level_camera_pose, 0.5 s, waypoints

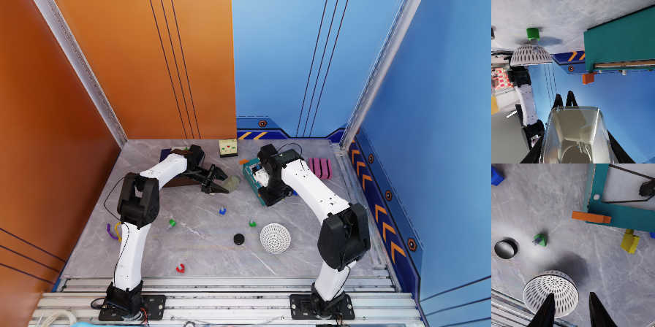R 95 725 444, -5 99 9, 82 -1 57, 33. L -71 745 524, 93 26 -27, 31 -9 95, 45. Camera 879, 0 76 65, 100 0 0
R524681361495599509582499557033 L482686381593526473531491595045

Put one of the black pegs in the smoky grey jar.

R529684394492598517590500544032 L482686381593526473531491595035
